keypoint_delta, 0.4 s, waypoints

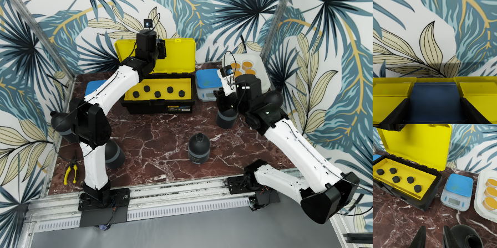R 110 575 483, -41 47 78, 88 0 47, 20. L -151 544 729, -1 30 95, 100 1 0, 60. Camera 852, -2 86 51, 100 2 0

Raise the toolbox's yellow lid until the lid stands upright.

R500500500496500498504500502 L499499499496497500505498500
